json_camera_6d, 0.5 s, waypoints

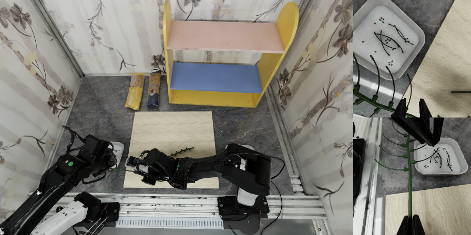R -166 226 822, -80 21 56, 15 -84 52, 5. L -270 176 814, 11 11 99, 82 -57 -3, 16. Camera 894, -3 -54 -84
{"right": {"position": [-0.166, 0.226, 0.822], "rotation": [-0.578, -0.498, -0.646, 0.145, -0.842, 0.519], "gripper": 0.005}, "left": {"position": [-0.270, 0.176, 0.814], "rotation": [-0.555, -0.817, 0.154, 0.825, -0.565, -0.027], "gripper": 0.016}}

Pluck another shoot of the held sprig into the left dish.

{"right": {"position": [-0.165, 0.243, 0.837], "rotation": [-0.588, -0.496, -0.639, 0.138, -0.840, 0.525], "gripper": 0.000}, "left": {"position": [-0.260, 0.177, 0.827], "rotation": [-0.540, -0.822, 0.180, 0.834, -0.551, -0.015], "gripper": 0.017}}
